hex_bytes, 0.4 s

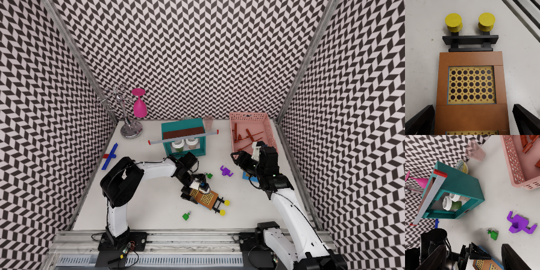R 148 671 415, -50 50 71, 65 76 -8, 63. L -20 849 321, 57 75 -32, -50 1 -87, 91. Camera 878, -1 77 64, 100 1 0

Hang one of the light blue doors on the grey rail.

8008008008008008005468007F7851800800800051
